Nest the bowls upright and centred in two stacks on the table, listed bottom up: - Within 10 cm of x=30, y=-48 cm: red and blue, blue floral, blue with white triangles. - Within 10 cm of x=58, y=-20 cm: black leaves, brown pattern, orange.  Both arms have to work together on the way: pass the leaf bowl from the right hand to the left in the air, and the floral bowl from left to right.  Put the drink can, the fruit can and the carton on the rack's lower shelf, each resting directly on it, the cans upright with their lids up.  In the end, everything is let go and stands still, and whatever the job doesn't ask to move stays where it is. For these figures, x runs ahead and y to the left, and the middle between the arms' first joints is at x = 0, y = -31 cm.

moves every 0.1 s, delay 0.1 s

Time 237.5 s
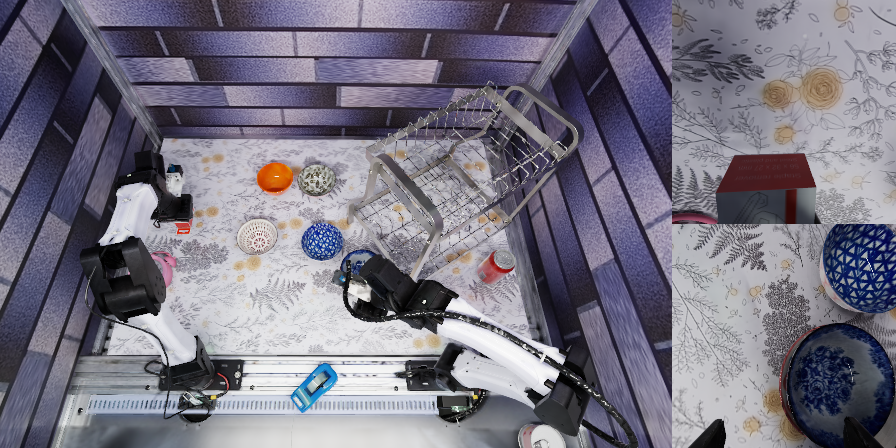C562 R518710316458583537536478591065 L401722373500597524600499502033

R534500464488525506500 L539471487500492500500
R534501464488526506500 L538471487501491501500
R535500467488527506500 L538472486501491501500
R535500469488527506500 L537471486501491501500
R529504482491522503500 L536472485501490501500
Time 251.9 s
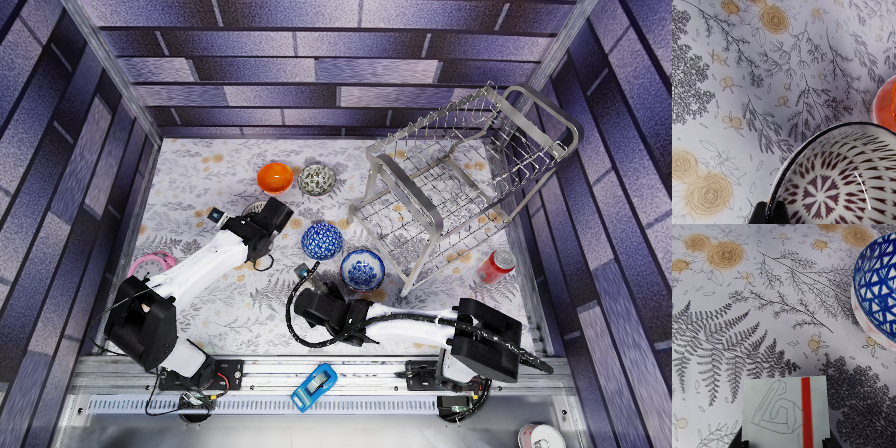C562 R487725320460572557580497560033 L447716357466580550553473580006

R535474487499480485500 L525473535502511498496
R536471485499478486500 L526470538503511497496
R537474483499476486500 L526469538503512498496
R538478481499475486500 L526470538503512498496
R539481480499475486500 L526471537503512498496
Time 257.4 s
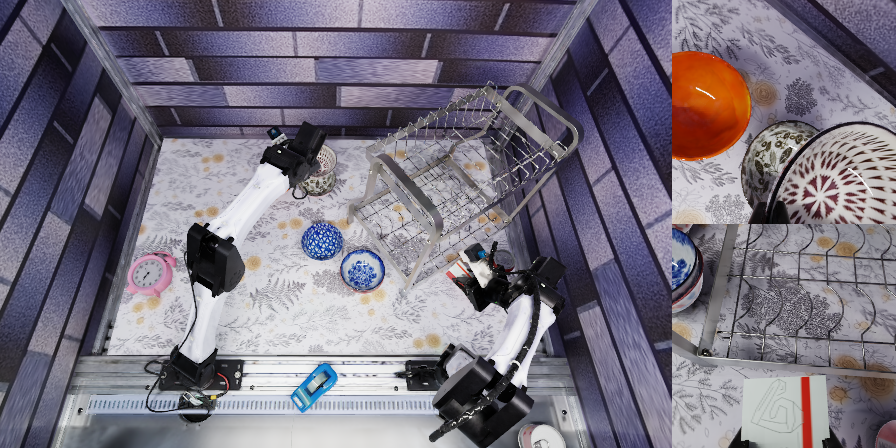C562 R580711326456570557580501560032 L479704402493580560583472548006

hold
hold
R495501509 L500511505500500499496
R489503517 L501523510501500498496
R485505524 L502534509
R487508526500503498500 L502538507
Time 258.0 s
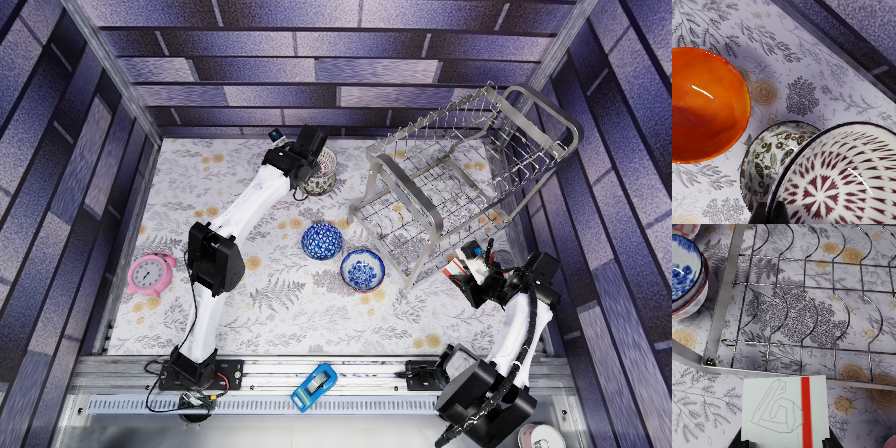C562 R576711329454569555578502562032 L480708403492580559583472548006

R490508528500505497500 L502533507502500498496
R492508529501506496500 L502526508503500497496
R493507531501506496500 L503517509505500496496
R493509532501507496500 L503514509504500497496
R493508533502507496500 L502511507503500497496
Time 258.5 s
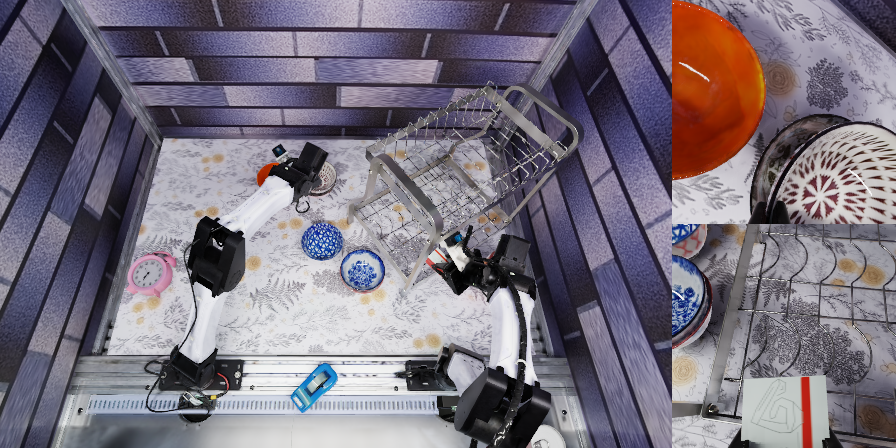C562 R567714338452570553577505564032 L479724402492581558583473548006

R493508533502506496500 L502506507503500497496
R493507534503506496500 L501506506
R493507534503506496500 L500504504
R492506535505506496500 L500502503
R492505536506506496500 L499502503
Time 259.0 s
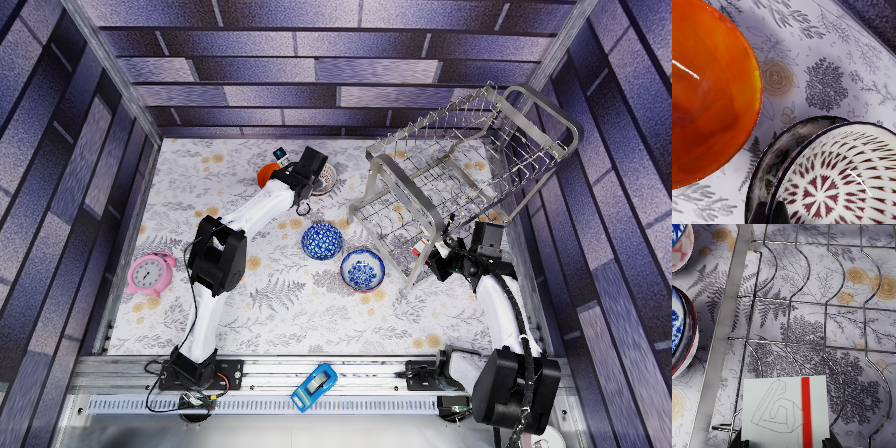C562 R560719346453572551577507563032 L480725404494579561583470547006

R492504537506505496500 L499503502
R491503538507505496500 L499503501
R491501539507505496500 L499503501
R490497542509505496500 L500503500
R492496541510505497500 L501504499499501500518
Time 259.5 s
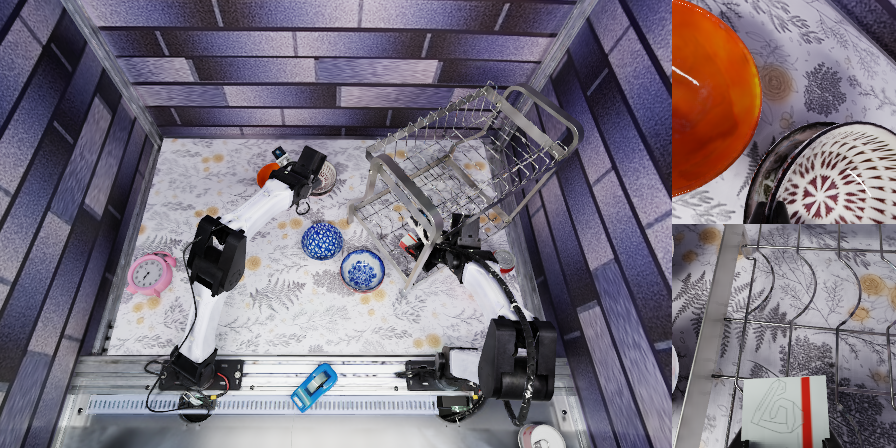C562 R554725353454574549578508562032 L479725404494579561582470548006

R493497539510505497500 L502504499499501500518
R498501531509505497500 L501504499499501500513
R501502526509504497500 L500505497
R503501521509504497500 L496491494
R503502517508503497500 L492477492
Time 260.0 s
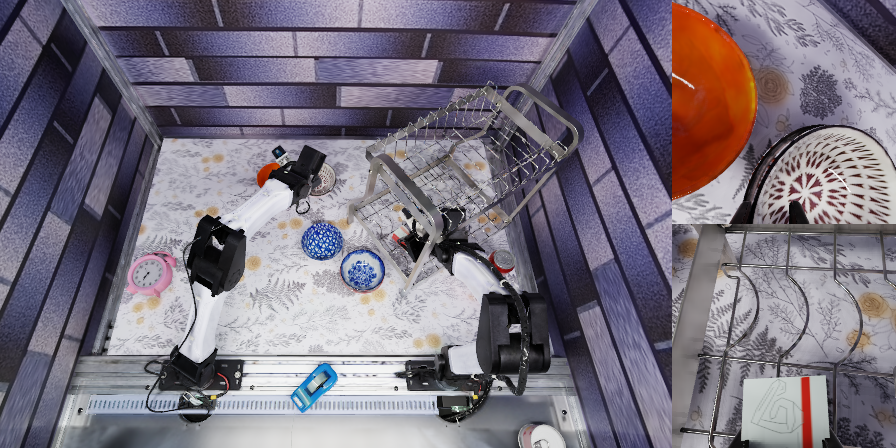C562 R551729360455573551579506561032 L480725405494578562582468547022

R503502513507503497500 L491474491
R503502510506502497500 L490467483497504501514
R503501508505502497500 L491465476495507501514
R503501508504502497500 L493477465491513501508
R503501507504502497500 L494492455488516501500
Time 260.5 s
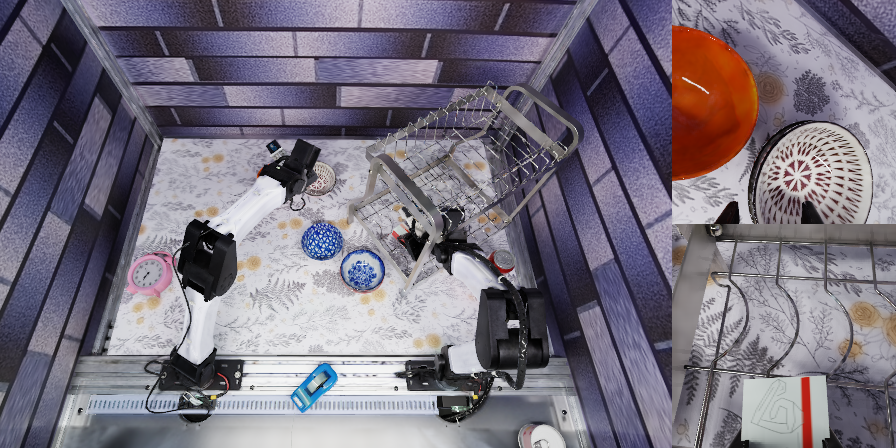C562 R551729362455572553579504561032 L478715402498578562583466545035

R503501507504502497521 L496508449485519502500
R503501506503502497521 L498513448484521501500
R502501504502502498512 L500512450485522501500
R501500502 L501508450486522500500
R507491492 L501505450486522499500
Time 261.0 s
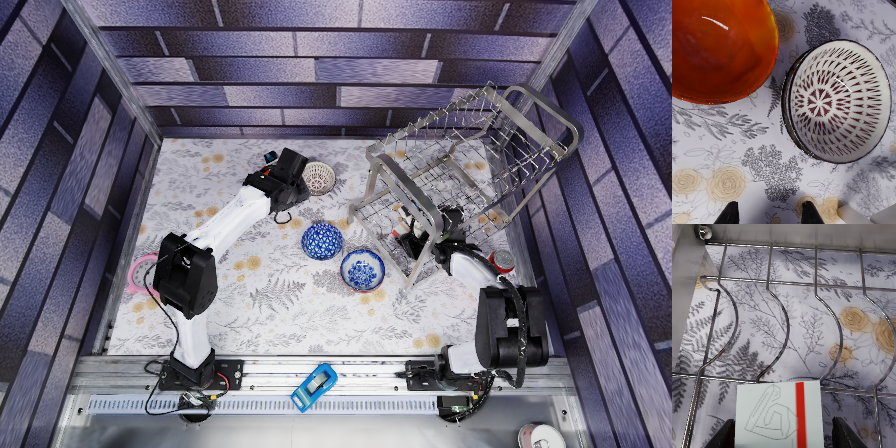C562 R552730364458571556580500560053 L477715383513587548591470529035

R513481483 L501505449486522499500
R519472474 L500507449485522499500
R522467469 L500509447485522500500
R522475463 L499509448485521500500
R521484457497496501500 L499508449486521500500
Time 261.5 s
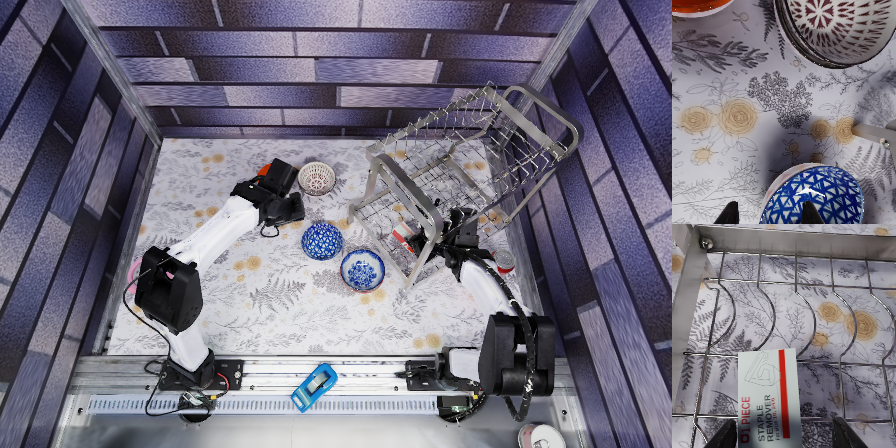C562 R558721359461570560582497557053 L477715369525591534595470512035

R521492454496495502500 L499506462489515500500
R520494452496495502500 L499504474492510501500
R518494453496494502500 L499504483494506501500
R516493452497494503500 L498504486495504502500
R515492453497493503500 L497503487495503502500
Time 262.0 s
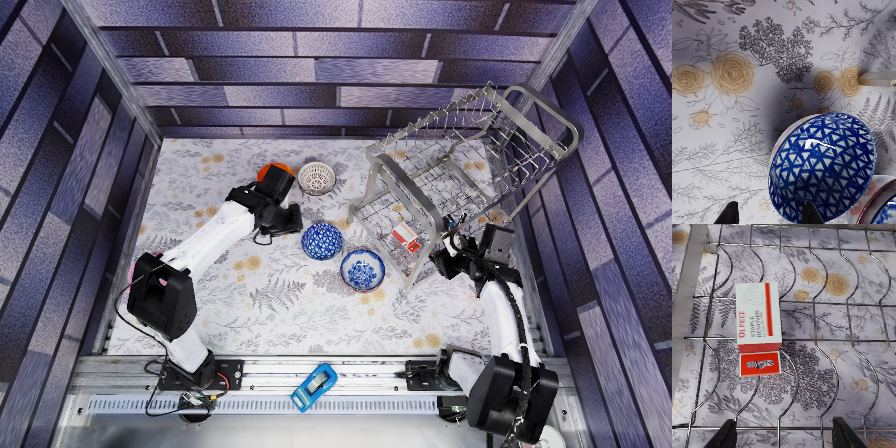C562 R571716346463571560584497555053 L478716361529592524595469501035

R514490453498493504500 L497504488495503502500
R513482459500494505540 L497503490496502502500
R513472466503495505540 L499502493
R512459478506497505521 L499501496
R510453486508499505500
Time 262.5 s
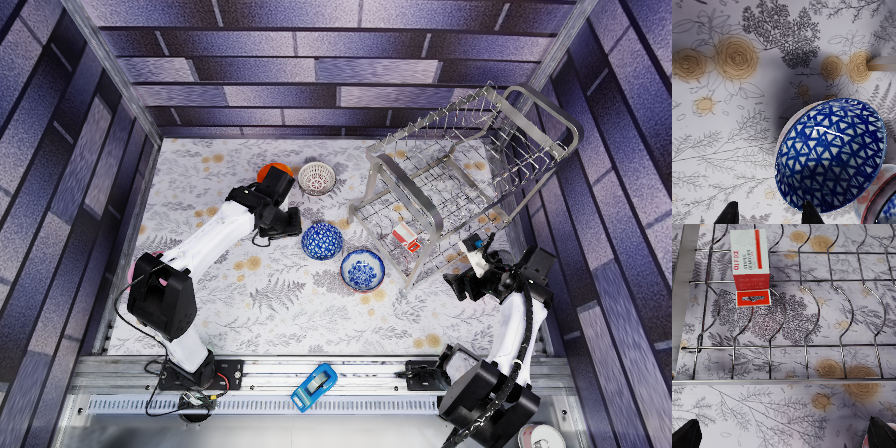C562 R583713332465572560585498552092 L477717358528594520596471500035

R506455491507500507500
R508457494507503508500
R511458496508505509500
R508463497508505508500
R514472500510507509500
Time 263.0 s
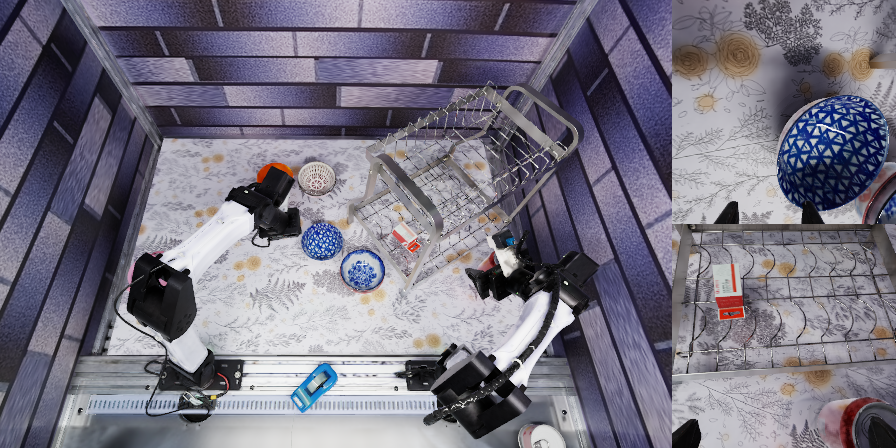C562 R592698331469566569589495545092 L476717358528594519596471500035

R520481501511509510500
R528494503512511510500
R530503505514512508500
R517503505512507506500
R514506505511506505500
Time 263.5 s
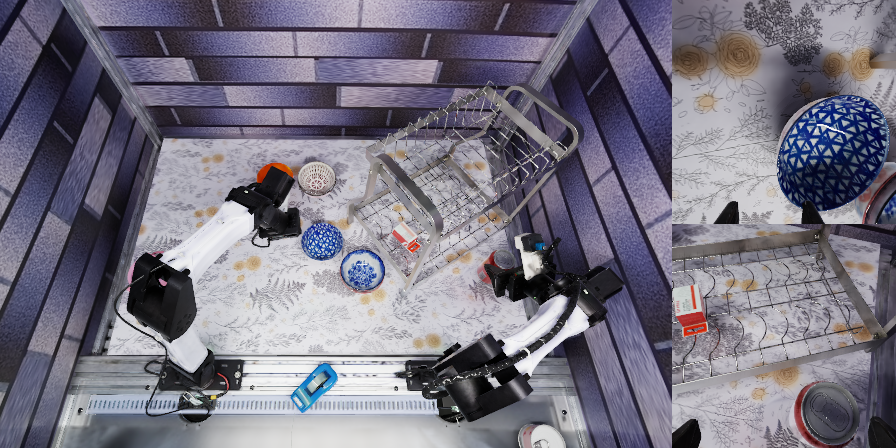C562 R604698331476557579595498530092 L476717358528594519596471500035

R514505506511505504500
R515509504510506505500
R510504503508504505500
R509500503507503503500
R507499503507502503500
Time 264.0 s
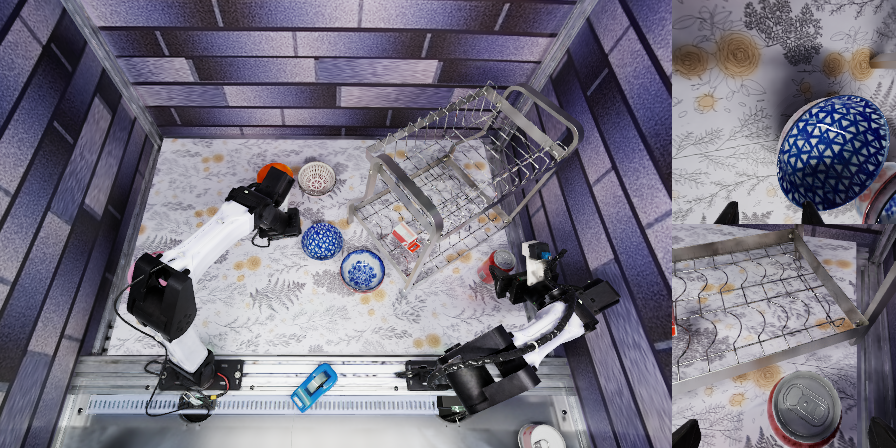C562 R609704332481551584597498523092 L476717358528594519596471500035

R505502502506502504500
R504503501506502505500
R503501500506502504500
R503500500506502504500
R502499500505502504500
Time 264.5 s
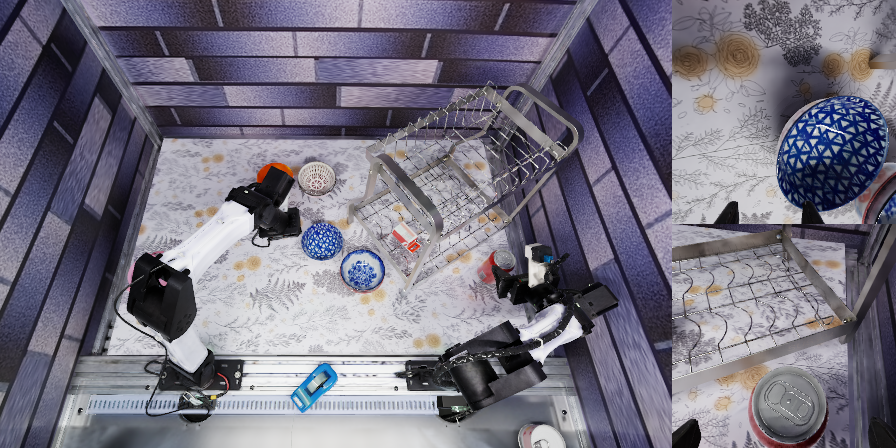C562 R613708333484548586598498519092 L476717358528594519596471500035

R502500501505501504500
R500498500504501504500
R499496500504500504500
R497494499504500504500
R497494499504500504500
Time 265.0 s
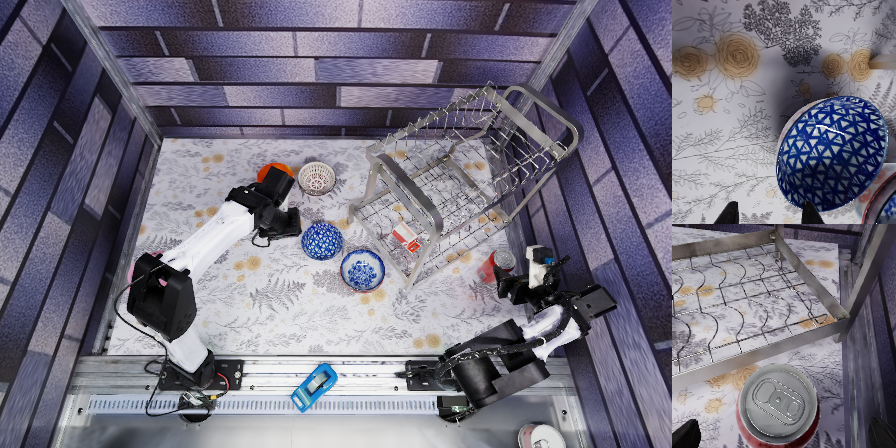C562 R614709334486547587598497518092 L476717358528594519596471500035

R496495498503499504500
R495495498503499504500
R495496499502499504500
R496497499502499503500
R497498499
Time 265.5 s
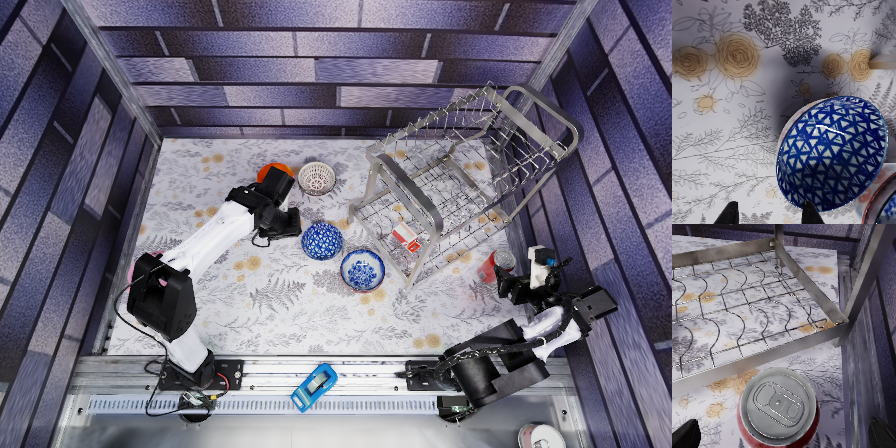C562 R614708333485544589598499518092 L476717358528594519596471500035

R499499499
hold
hold
hold
hold
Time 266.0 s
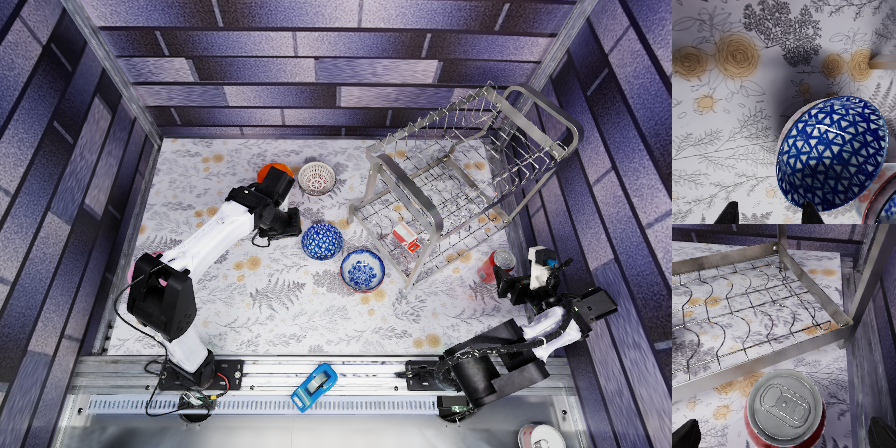C562 R613708333483543589598501518092 L476717358528594519596471500035

R500512504 L505512500
R499524509 L510525500
R498535512 L514535500
R500538515 L517539501
R504533516500501496500 L516537504
R507529516500502494500 L512535505
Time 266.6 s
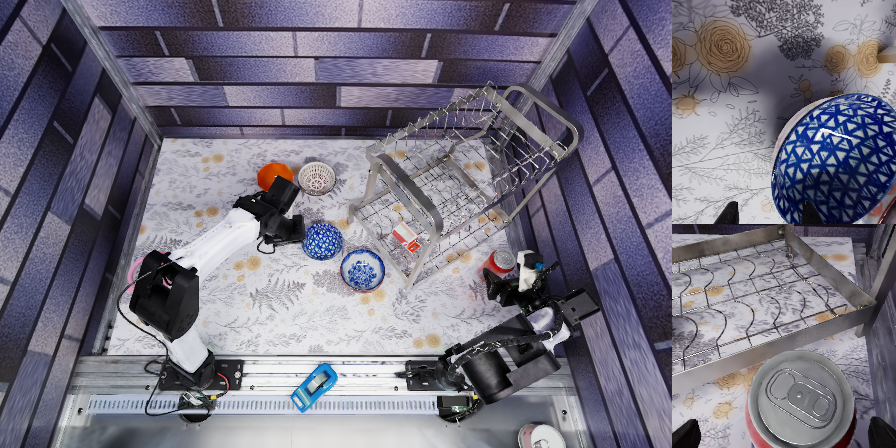C562 R611719335480543588598506519092 L480725357529594519595470499035

R508523515500503494500 L508524505
R508519514500503494500 L505516505
R508511510500503494500 L503512504
R508505507500503495500 L501512502
R507502504500502496500 L500513500498499502487
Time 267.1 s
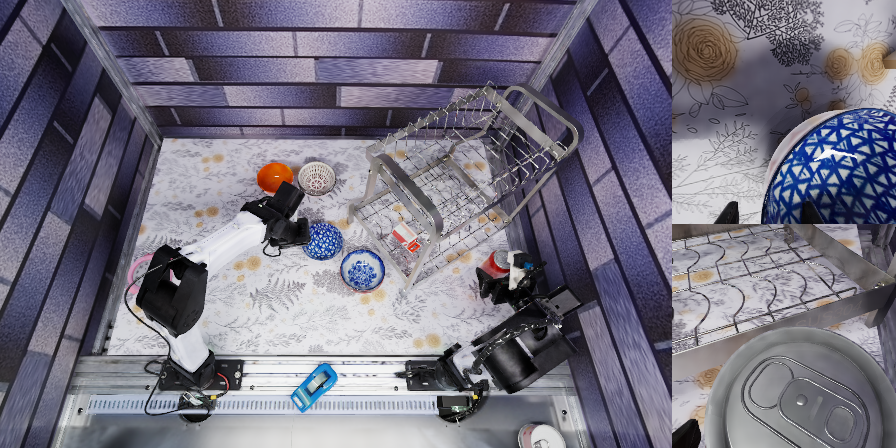C562 R611727339482543589598503519092 L482729358531593521595468499035

R505503503499502497500 L500513499498499503487
R503504502 L500512499498500502470
R503503502 L500508499499500502477
R501504502499501499460 L499504500500500501493
R500503501499501499460 L499503500
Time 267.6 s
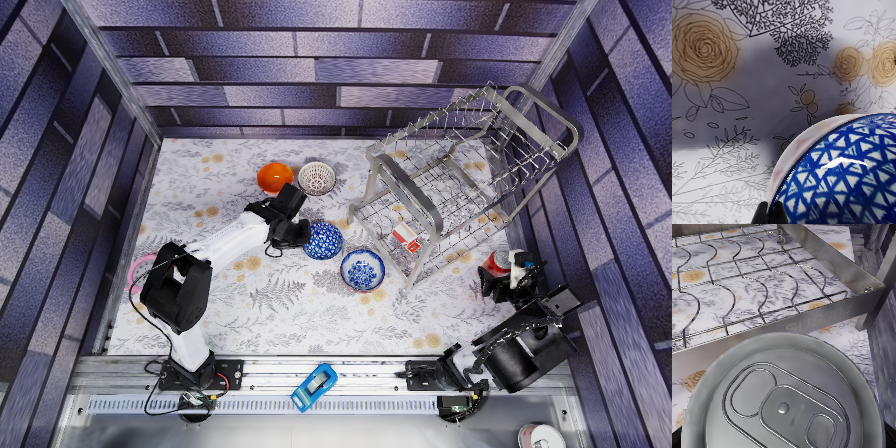C562 R612727340484543589598501518083 L482732358529594520595470500003

R500503500499500500476 L499488500
R500503499499500500486 L499473500
R500503499499500500486 L499467500
R500490499499500500486 L502447500
R500478499 L506430500502501497498
